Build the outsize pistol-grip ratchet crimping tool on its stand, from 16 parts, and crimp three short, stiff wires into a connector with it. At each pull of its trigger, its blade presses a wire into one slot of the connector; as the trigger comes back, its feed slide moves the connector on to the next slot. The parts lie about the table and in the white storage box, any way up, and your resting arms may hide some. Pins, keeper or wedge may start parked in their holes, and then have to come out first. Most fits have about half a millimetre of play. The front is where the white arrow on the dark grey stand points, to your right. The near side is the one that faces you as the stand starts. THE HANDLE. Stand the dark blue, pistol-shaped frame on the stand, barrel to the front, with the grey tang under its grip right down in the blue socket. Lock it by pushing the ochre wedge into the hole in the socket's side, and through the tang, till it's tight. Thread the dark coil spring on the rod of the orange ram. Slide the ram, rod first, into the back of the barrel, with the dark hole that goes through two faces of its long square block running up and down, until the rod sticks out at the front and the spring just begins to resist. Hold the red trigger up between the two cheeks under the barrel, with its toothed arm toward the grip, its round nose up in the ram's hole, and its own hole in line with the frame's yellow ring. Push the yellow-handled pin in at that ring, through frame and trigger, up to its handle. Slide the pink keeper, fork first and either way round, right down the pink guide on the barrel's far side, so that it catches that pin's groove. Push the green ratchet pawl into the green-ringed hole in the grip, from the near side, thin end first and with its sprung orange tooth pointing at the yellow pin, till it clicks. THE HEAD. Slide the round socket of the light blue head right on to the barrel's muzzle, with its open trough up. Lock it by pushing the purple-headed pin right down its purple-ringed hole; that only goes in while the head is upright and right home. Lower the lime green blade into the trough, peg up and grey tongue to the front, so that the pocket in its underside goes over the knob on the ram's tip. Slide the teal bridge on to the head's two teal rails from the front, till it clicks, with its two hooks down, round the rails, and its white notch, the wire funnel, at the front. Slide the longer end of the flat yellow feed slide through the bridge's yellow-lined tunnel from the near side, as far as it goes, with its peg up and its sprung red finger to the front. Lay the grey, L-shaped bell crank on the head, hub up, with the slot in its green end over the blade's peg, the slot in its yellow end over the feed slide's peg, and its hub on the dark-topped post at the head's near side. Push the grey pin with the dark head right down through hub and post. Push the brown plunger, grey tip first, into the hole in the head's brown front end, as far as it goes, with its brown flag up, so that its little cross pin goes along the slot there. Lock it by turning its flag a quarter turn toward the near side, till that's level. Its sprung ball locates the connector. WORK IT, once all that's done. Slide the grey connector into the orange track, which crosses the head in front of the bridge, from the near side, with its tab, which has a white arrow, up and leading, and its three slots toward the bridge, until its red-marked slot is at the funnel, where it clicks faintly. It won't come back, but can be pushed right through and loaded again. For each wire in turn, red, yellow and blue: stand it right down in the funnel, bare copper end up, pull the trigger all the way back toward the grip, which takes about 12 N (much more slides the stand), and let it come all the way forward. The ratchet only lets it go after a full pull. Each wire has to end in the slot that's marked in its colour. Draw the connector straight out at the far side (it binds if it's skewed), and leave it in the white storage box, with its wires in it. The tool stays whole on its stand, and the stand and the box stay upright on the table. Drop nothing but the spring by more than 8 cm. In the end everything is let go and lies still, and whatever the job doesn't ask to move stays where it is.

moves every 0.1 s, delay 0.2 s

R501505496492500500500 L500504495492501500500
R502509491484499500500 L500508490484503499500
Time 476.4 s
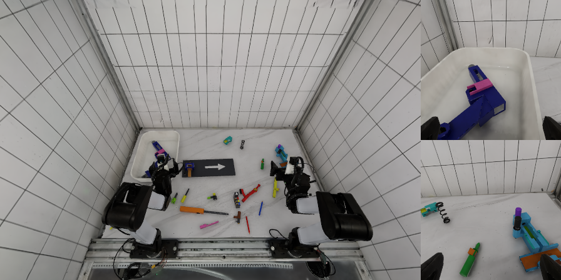C549 R594690377496518598600506503093 L437692378475518595597505525093

R504501490482499500500 L500499488482503498500
R506494491483499499500 L501491489483504497500
R506496489480499499500 L499490489481503497500
R505500486478498499500 L498494487479503497500
R506497485477498499500 L498493484478504497500
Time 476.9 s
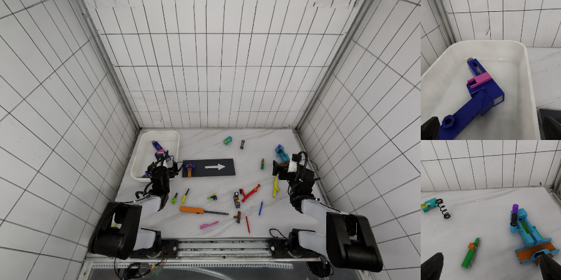C549 R596686375497530595600506502093 L438688375479532592598507520093

R506494483476498499500 L499492482477504496500
R506490481475498499500 L499488479476504495500
R506488479475498499500 L500484478476505495500
R506486476473498499500 L500481475475505495500
R506485474472498499500 L500480472474505495500
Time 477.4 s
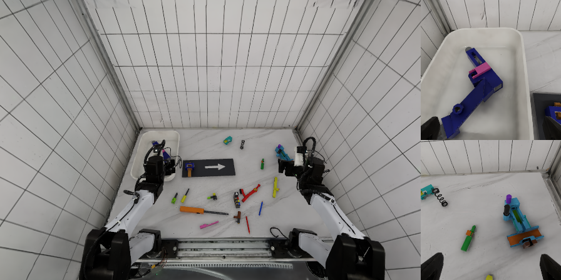C549 R600677372497550586600505500093 L437679372484552584599507514093

R506483473471498499500 L500478470472506495500
R507485471469498499500 L500478468471506495500
R507485468468498499500 L500480467469507495500
R508483466467498499500 L501481464468507495500
R510476473471499498500 L499474471473506495500
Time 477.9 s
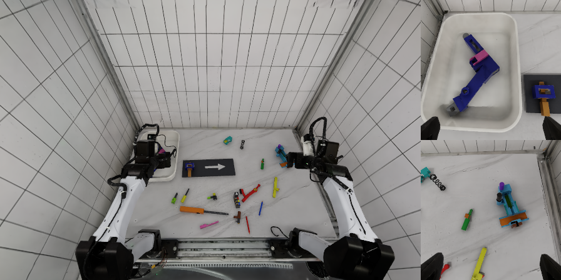C549 R604663368498572569600502500093 L437665366492573568600504508093

R512471481476500498500 L498467479477505496500
R508483483482500499500 L498479482484504497500
R504498482487500499500 L500493483488503498500
R500509480489500500500 L501506481491503498500
R500507486493500500500 L500504487494502499500
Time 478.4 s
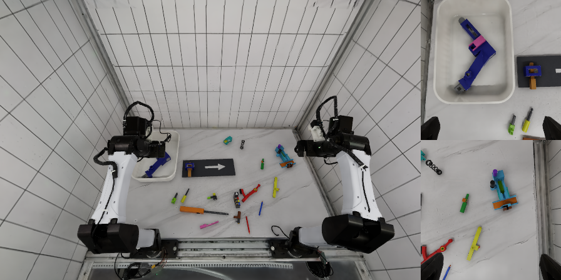C549 R607652366499585553600500500093 L436653363498586551600501503093

R500503491495500500500 L499500493497501499500
R501502494497500500500 L499499496
R501500496 L499498498
R501499499 L500497500
R501498500 L500498501
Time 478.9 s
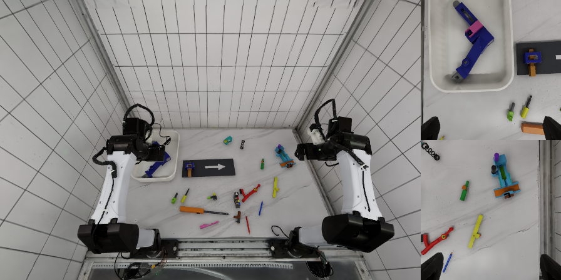C549 R607654362499588547600501500093 L436654360500589546600500502093

R501498501
hold
hold
hold
hold
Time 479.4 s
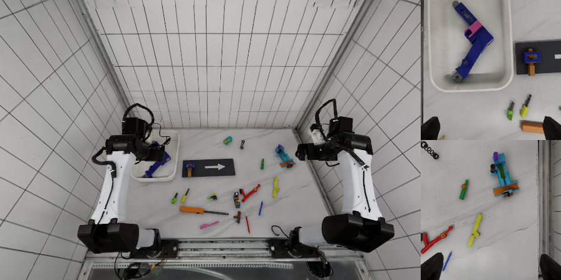C549 R607653362499588547600501500093 L436654360500589546600499501093

L507509509505498500500
L514519517510496500500
L519527522513495501500
L522527520514495501485
L520523521515494500485
L519523519515494500492
L512513515512494500500
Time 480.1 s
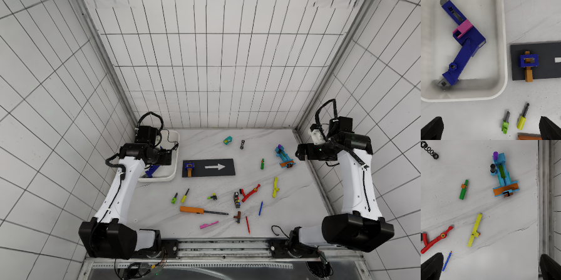C549 R607653362499588547600501500093 L444667364500586551600499501079

L513514515512494500480
L516516515513495499480
L520527513512495499490
L515518510510496499500
L514515513511495499481
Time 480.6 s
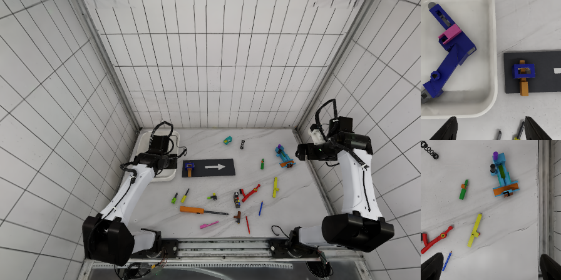C549 R607653362499588547600501500093 L452680366500582557600499502059

L516517515512495499481
L521529513510495499490
L516524510508496499500
L515523512509495499495
L517522513510495499495
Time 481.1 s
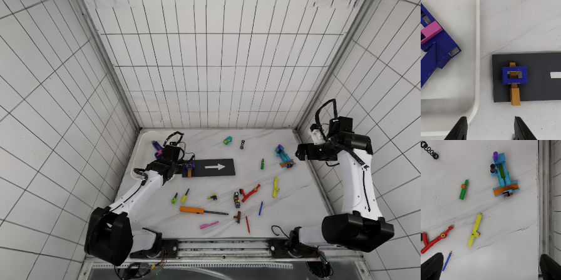C549 R607653362499588547600501500093 L459690369500579561600498502041

L520530513510495499500
L516523509508496499500
L510520507507495500500
L508515505506496500500
L508519502504497501500
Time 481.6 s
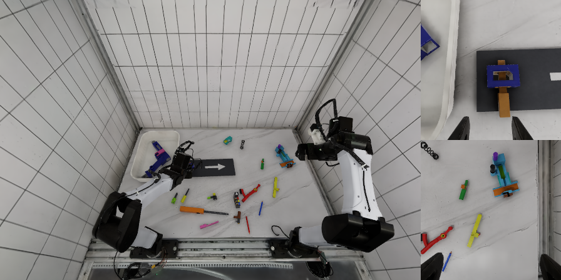C549 R608653362499588547600500500093 L466700372499575566600498504036

L507521498502498501500
L505518498502497501500
L504514498502497501500
L503512498502497501500
L502512497502498501500
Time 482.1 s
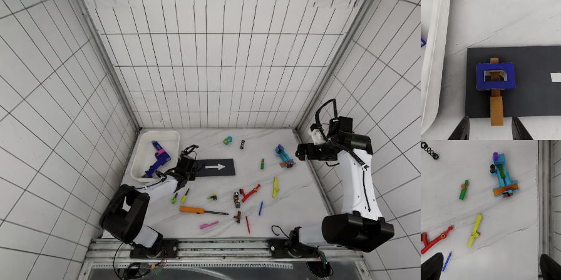C549 R608653362499588547600500500093 L469706372499575566600498504036

L501512496502498502500
L501512496
L502512496
L500509496
L499507496
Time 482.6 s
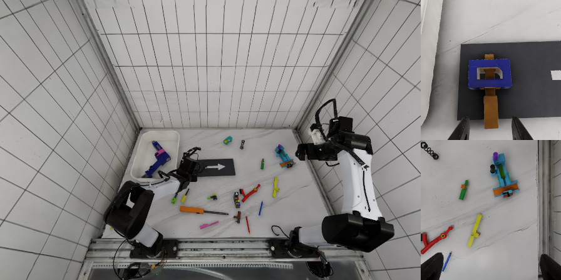C549 R608653362499588547600500500093 L470710372499575566600499503036

L498505497501497501500
L498505497
L497505496
L498504496
L498503497
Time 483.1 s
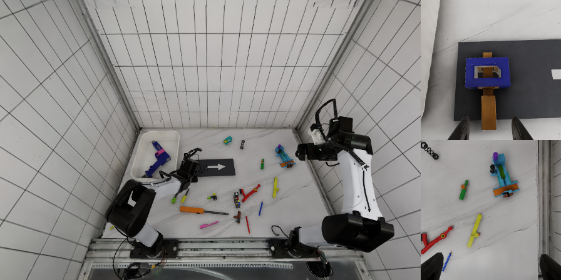C549 R608653362499588547600500500093 L470710371498575566600499504036

L498502498
L498501500
hold
hold
hold
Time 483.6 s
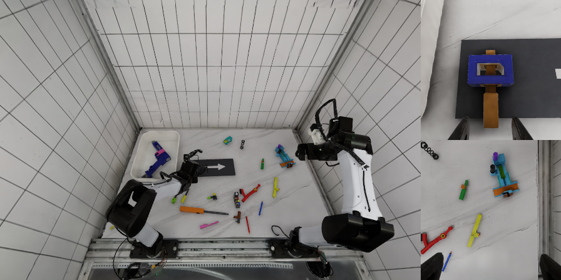C549 R608653362499588547600500500093 L470711371496574567600500506036

hold
L500504505
L500507510501501500500
L501508513
L501504515503501498500
L500501514503501498500
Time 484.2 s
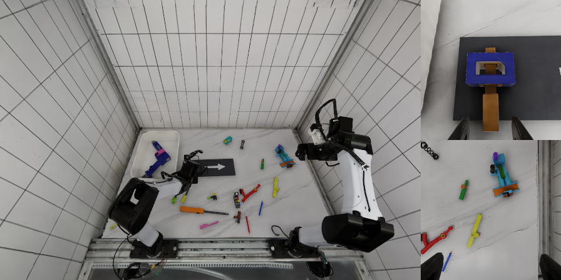C549 R608653362499588547600500500093 L470715372496575566600501506036

L500500513
L501502511501502499500
L501503509
L501504509499502500500
L502500509
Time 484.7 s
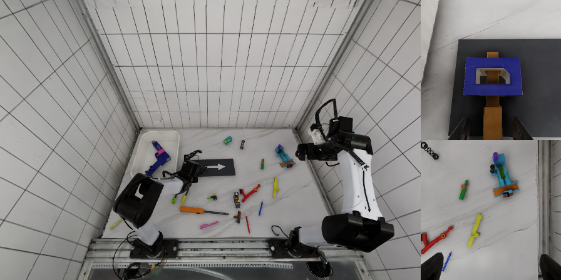C549 R608653362499588547600500500093 L469717374495574567600501507036

L503497509
L503494508
L502495508
L502495508
L502495507501502498464
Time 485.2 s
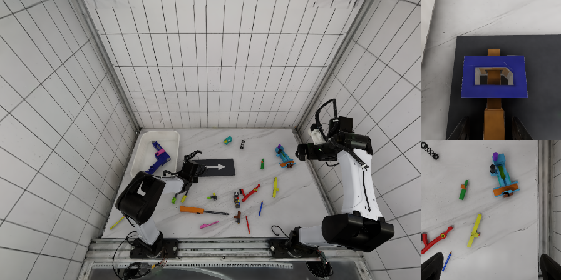C549 R608653362499588547600500500093 L469718375495575566600501507036

L502495506501502499464
L501497503501501499486
L500497502501500500486
L500497502501500500486
L500497502
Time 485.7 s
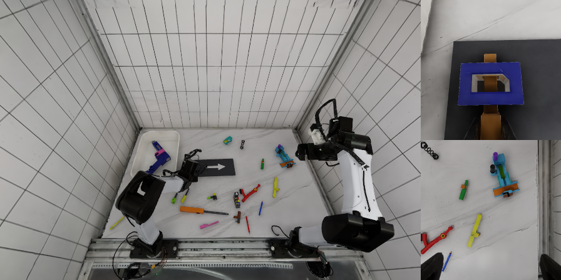C549 R608653362499588547600500500093 L470718376497575566600500505015

L500497502
L500497502
L500498502
L501498502
L500498502
L500498502
L500498502
L500498501
L501498501
L500498501
L500498501
L500498501
L501498498
L501499495
L502499493
L502500490
L501500488500500500490
L500501486
L500501487
L500500488
L500500490
L500501490
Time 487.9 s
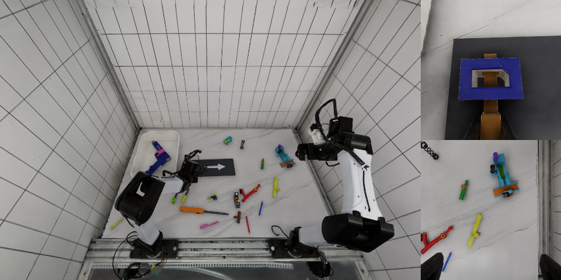C549 R608653362499588547600500500093 L470718375497575567600500504016

L500500491
L500500491
L500500493
L500500496
L500500498
hold
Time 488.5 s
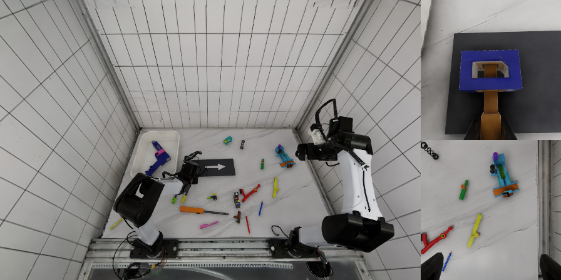C549 R608653362499588547600500500093 L470718373497575567600500505016

hold
hold
L499500492
L499500485501499500490
L500500482
L500500484
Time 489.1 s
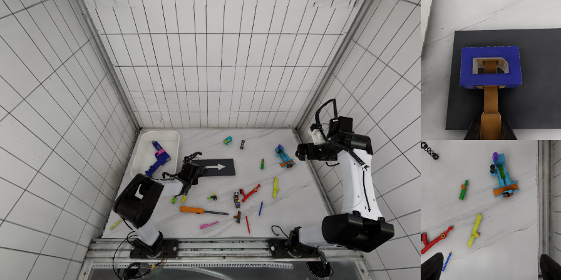C549 R608653362499588547600500500093 L470718370497575567600500505016

L500500489
L499500494
L500499496
L500500495
L500500493
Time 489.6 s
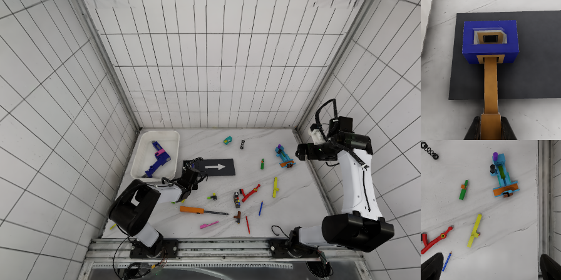C549 R608653362499588547600500500093 L470718365497574567600500505016

L500501492
L500503492
L499506492
L498509493497501501490
L497509495497501501490
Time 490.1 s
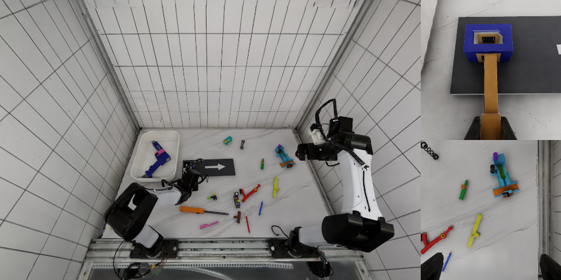C549 R608653362499588547600500500093 L471716363497572569600499506016

L498509496497501501490
L499508497497501501490
L499508497497501501490
L499508497497501501490
L499508497497501501490
L500508496497501501490
L500507497497501501490
L500506497
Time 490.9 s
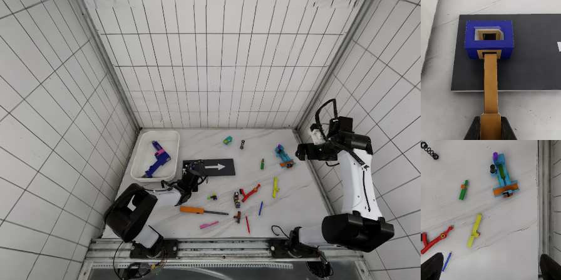C549 R608653362499588547600500500093 L471716362496572569600499506016

L500504498
L500502499
hold
hold
hold
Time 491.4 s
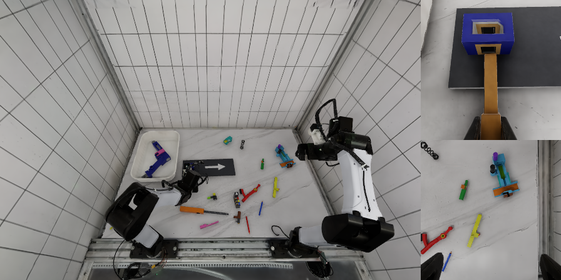C549 R608653362499588547600500500093 L471718362497573568600499505016

L492498486498498502490
L485495473497495502490
L479491463497493502490
L482488471499492502490
L478487473499491502490
L471487471498489503490
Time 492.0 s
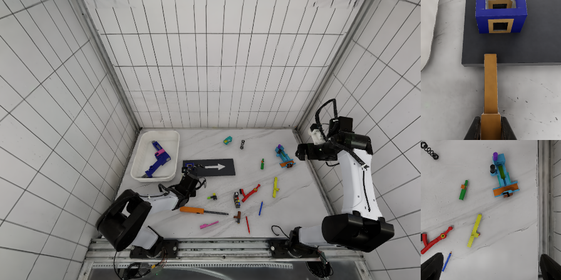C549 R608653362499588547600500500093 L467716352494576565600501507016

L465485466498488504490
L470486472499490504490
L468488472499489504490
L465489470499488503490
L462487469500487503490
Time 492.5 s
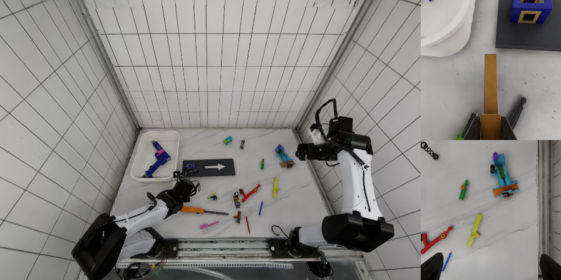C549 R608653362499588547600500500093 L458710343487577563599502517016

L458487471502484501490
L453491472503482501490
L457496477502483501490
L457507486502483502490
L458516495502483502490
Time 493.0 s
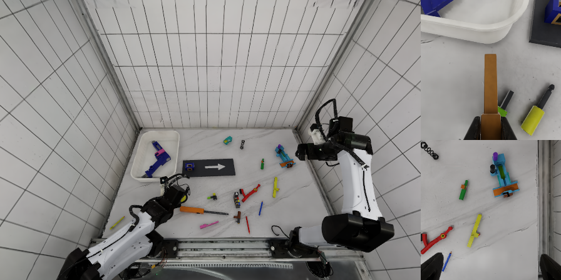C549 R608653362499588547600500500093 L447705334481574564595498531016

L463519499502485502490
L477515508506491500490
L489510517509495499490
L493509519510497498490
L496503517508498498490
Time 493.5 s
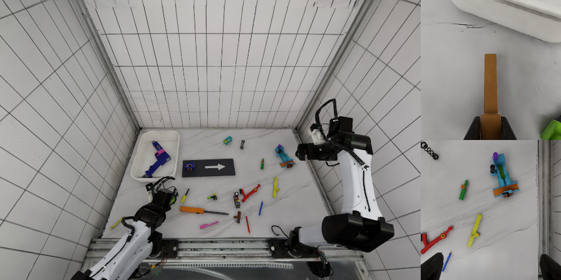C549 R608653362499588547600500500093 L432715331467574558587501549016

L498500514508499498490
L500499512506500499490
L499503507503500500490
L498504504
L498503504502499500490
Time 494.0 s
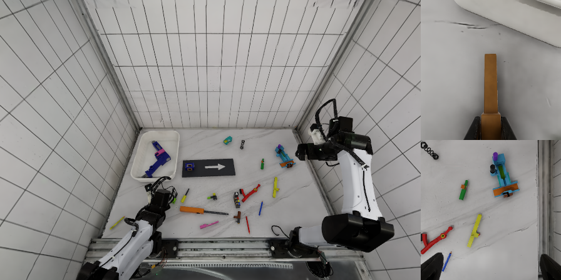C549 R608653362499588547600500500093 L431718333467573559587500550016

L498503504
L497504503502499500490
L497502503
L498499505503499500490
L500496506504499499490
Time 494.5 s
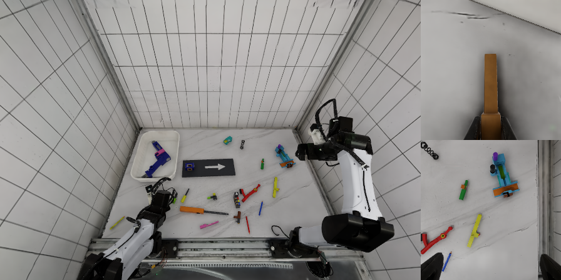C549 R608653362499588547600500500093 L430722333466575557587501550016

L500496505503499499490
L499496504503499499490
L499496504503499499490
L499496504
L500498502502499500518
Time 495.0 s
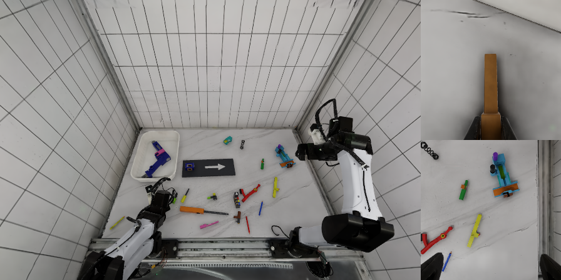C549 R608653362499588547600500500093 L430721333466574558586500551016

L500499501501500500518
L500499501501500500515
hold
hold
hold
